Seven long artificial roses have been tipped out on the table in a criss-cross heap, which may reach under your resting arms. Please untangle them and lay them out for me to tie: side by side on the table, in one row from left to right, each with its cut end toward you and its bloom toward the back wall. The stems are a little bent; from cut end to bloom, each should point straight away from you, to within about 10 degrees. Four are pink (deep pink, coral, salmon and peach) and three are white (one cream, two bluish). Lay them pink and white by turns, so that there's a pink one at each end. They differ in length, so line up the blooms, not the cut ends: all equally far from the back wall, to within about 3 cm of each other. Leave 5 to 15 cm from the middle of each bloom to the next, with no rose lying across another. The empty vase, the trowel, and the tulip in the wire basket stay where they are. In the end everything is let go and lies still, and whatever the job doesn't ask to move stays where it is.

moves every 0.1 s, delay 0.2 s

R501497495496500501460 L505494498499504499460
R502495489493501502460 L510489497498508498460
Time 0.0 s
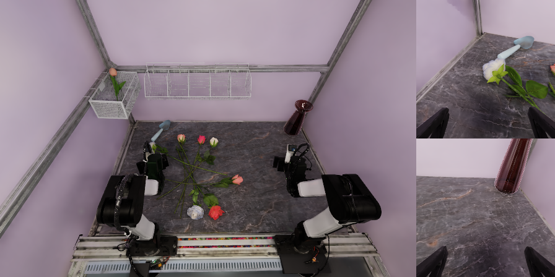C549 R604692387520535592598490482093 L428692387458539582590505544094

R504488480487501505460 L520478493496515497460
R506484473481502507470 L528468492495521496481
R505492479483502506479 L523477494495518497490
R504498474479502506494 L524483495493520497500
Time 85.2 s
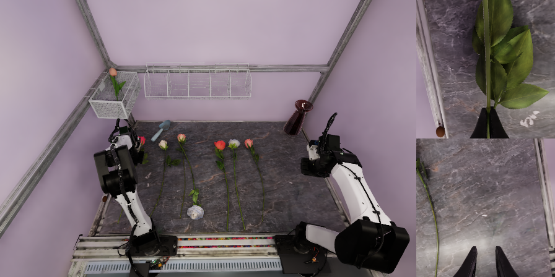C549 R611673355508591540598499481024 L406707384485598514599515501003

L493511501
L493510501
L494510500
L494511499
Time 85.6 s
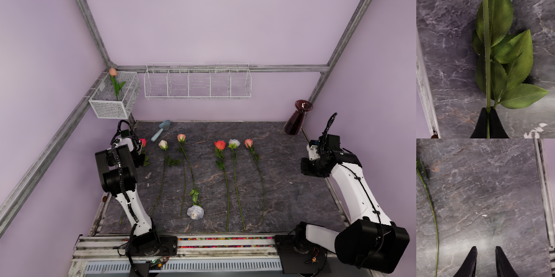C549 R611673355508591540598499481024 L406712384484598515599516501003

L495511498
L495507498
L495504498
L495502498
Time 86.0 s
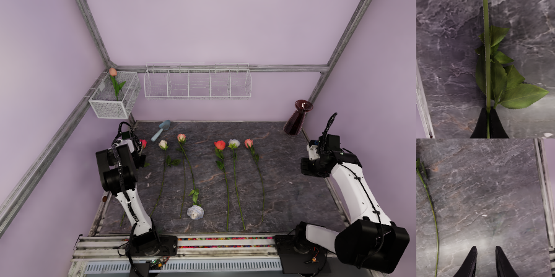C549 R611673355508591540598499481024 L406714384484598515599516501003

L495502498
L495502497
L495501497
L497500498
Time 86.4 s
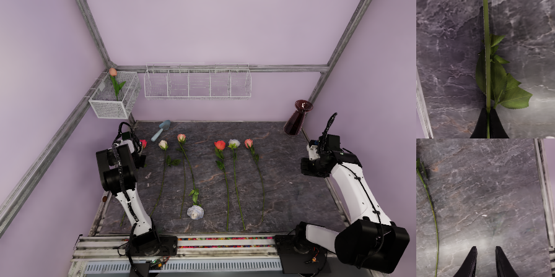C549 R611673355508591540598499481024 L405714384484597516599516501003

hold
hold
L500499501500500500522
L500499501500500500522
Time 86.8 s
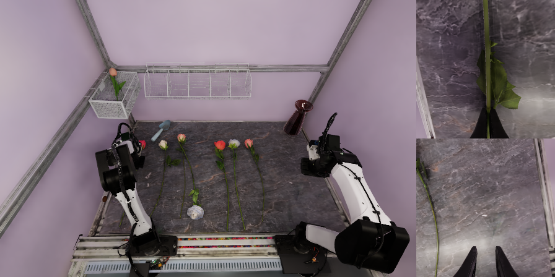C549 R611673355508591540598499481024 L404715384483597515598517501003

L500499501500500500514
L502500501
L502500500
L502500500
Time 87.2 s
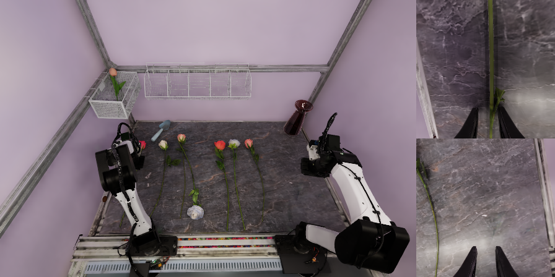C549 R611673355508591540598499481024 L404715384482597515598519501024

L502500500
L502500500
L502500500
L502500500
L502500500
L502500500
L502500500
L502500500
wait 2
L503488499
L503476498
L505454496500500500511
L504431497502499502511
L519424493503498502506
L536429487502496501500
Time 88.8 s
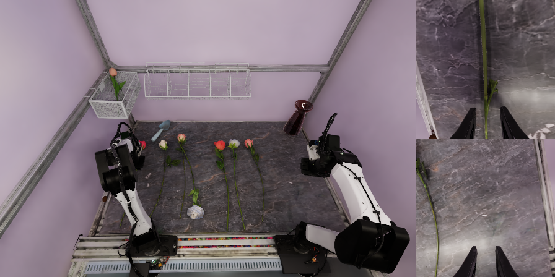C549 R611673355508591540598499481024 L406709382485598511599515500035

L547456481498495499500
L547478478495494499500
L541491479495493499500
L526495483497492501500
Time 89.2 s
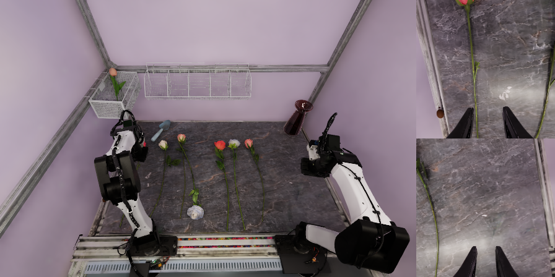C549 R611673355508591540598499481024 L419692380487598513599513499035

L525494483499492501500
L527492485500492501500
L534492484500492501500
L527492488501494502500
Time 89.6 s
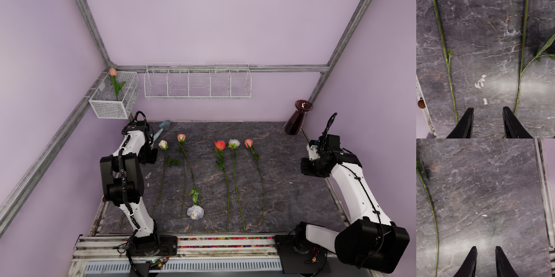C549 R611673355508591540598499481024 L432692375490599507599510503035

L527493487500493501500
L528494486500492501500
L533494484500492500500
L527494486500494501500
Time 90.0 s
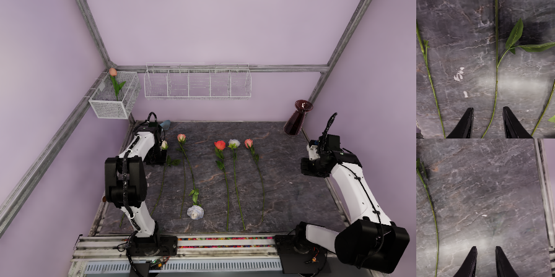C549 R611673355508591540598499481024 L444692372491600505599509505035

L527493486501493500500
L528494487500493500500
L534494485500492500500
L527494487501494500500
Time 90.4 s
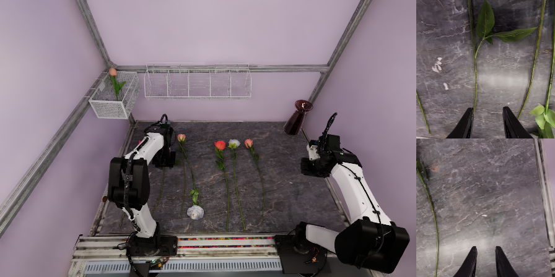C549 R611673355508591540598499481024 L453692369493600502599507508035

L528494487501493500500
L528495487500492499500
L534495486500492499500
L527494489501494500500
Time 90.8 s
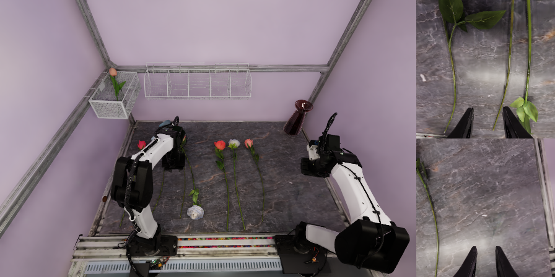C549 R611673355508591540598499481024 L465692365495600500599505510035

L527498490501494500500
L528501491500493499500
L531504491500493499500
L526504494500494500500
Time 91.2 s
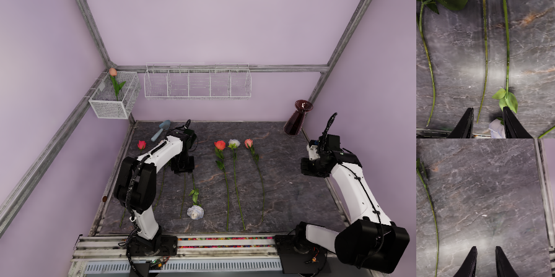C549 R611673355508591540598499481024 L476692361498600498599503512035

L516512499501494501500
L506516504503495501500
L502519506504496501500
L500520504503497502500
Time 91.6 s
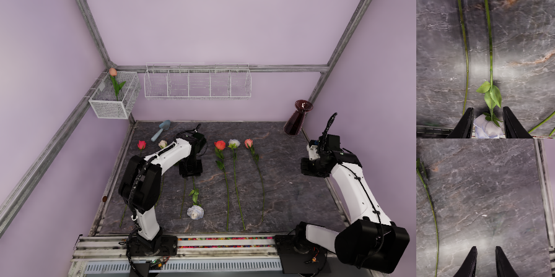C549 R611673355508591540598499481024 L484695358500600496599501515035

L499518504503497502500
L499515505503498502500
L499513504503498502500
L500513503502499502500
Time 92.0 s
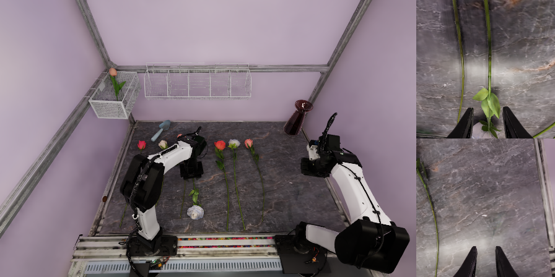C549 R611673355508591540598499481024 L484700358500600496599501517035

L499513502502499502500
L499513502502499502500
L498510502502499503500
L498507502502499503500
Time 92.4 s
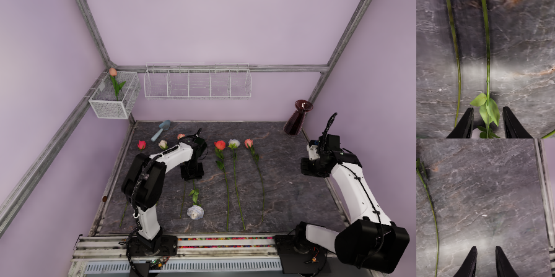C549 R611673355508591540598499481024 L485703358501600496599500517035

L498505502502499503500
L497504502502499503500
L496504501502499503500
L496504501502499503500
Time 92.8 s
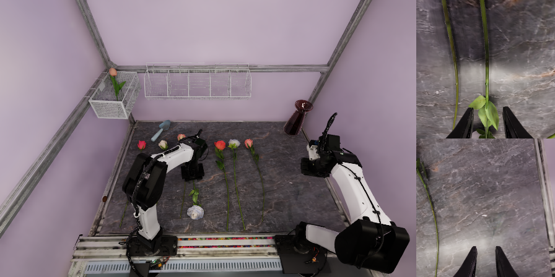C549 R611673355508591540598499481024 L485704358501600496599500517035

L497503501
L497501502
L497500502
L497500501
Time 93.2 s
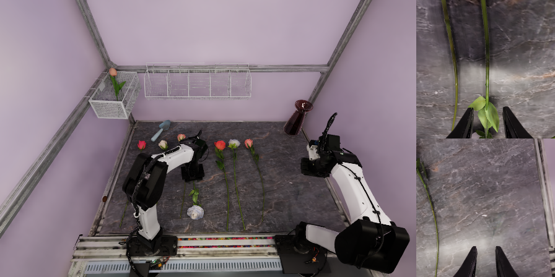C549 R611673355508591540598499481024 L485705358500600497598501518035

hold
hold
hold
hold
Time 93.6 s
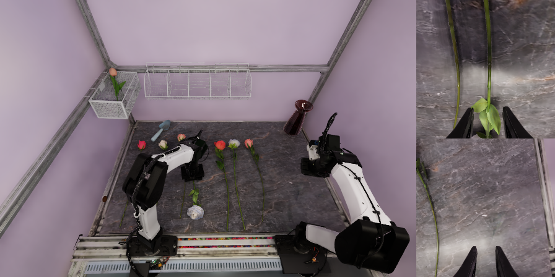C549 R611673355508591540598499481024 L484705359498600498598502518035

hold
L501506499
L501512498
L501517497
L502519498
L503519501501500499495
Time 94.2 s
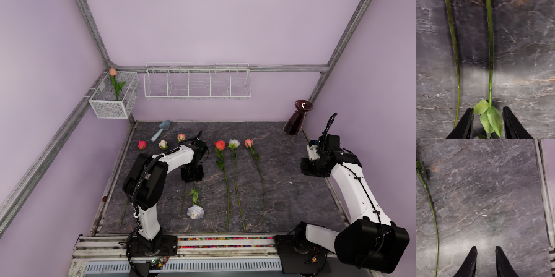C549 R611673355508591540598499481024 L484707357498600497598502518035

L504518503501500499495
L504516504501500499494
L504514504501500499494
L503511503501500499494
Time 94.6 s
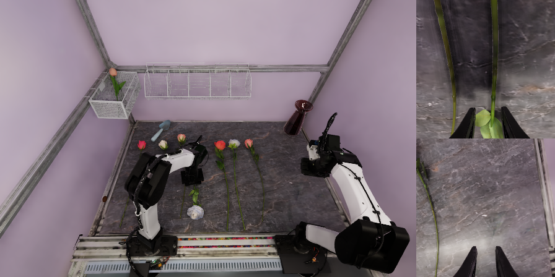C549 R611673355508591540598499481024 L484713357498600497598503518029

L503509502501500499494
L502506502501500499494
L502505501500500499494
L500505500500500500494
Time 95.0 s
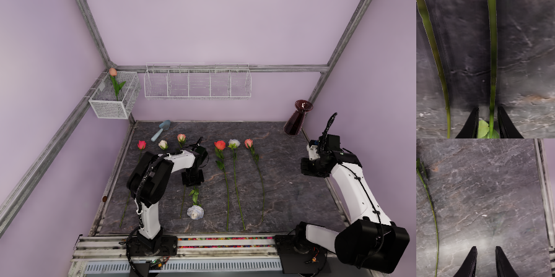C549 R611673355508591540598499481024 L485715357499600498598502518019

L499505500499500500494
L499505499499500500494
L498505499499500501495
L498505499499500501495
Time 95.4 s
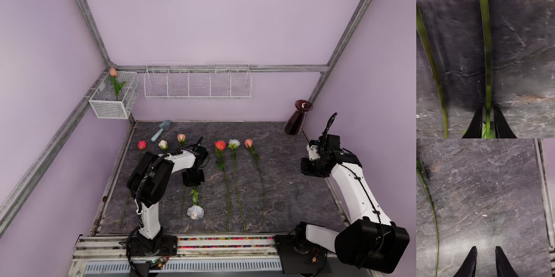C549 R611673355508591540598499481024 L485715358500600498598501517011

L498505498499500501495
L498505498499500501495
L498505498
L498505497
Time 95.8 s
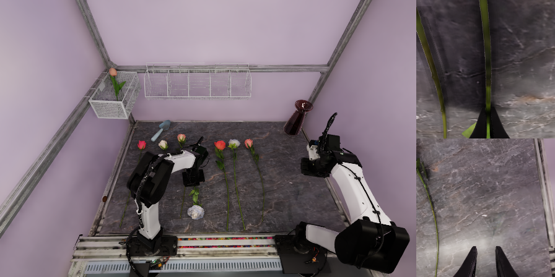C549 R611673355508591540598499481024 L485715358500600499598501517003

L498505497
L498505497498500501507
L497501497
L497497497
L498488498
L499480498
L499468498
L501456501
L502460503
L501468503503500498500
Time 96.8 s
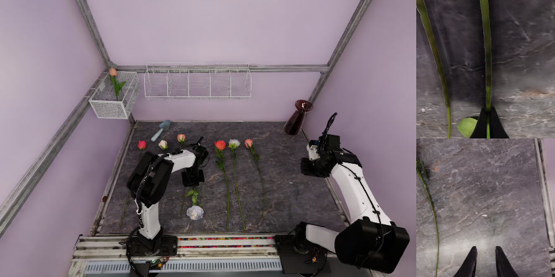C549 R611673355508591540598499481024 L485711357497600495598503517003

L500478500
L501482501
L502483502
L502483503503500498500
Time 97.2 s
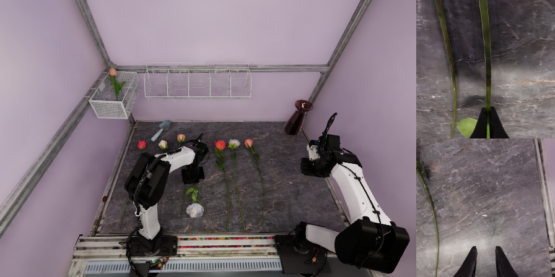C549 R611673355508591540598499481024 L485708357497600495598503517003

L502484504503500498500
L503488505503500498500
L502495503
hold
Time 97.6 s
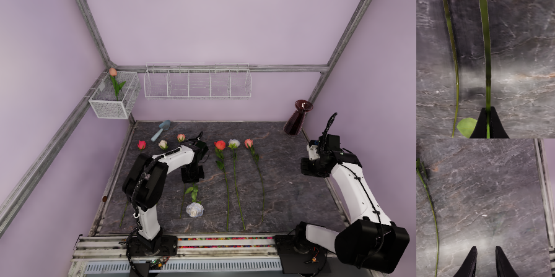C549 R611673355508591540598499481024 L485704357499600498598502517003

hold
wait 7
L504502496500497500500
L507502493500493500500
L512503487500487501500
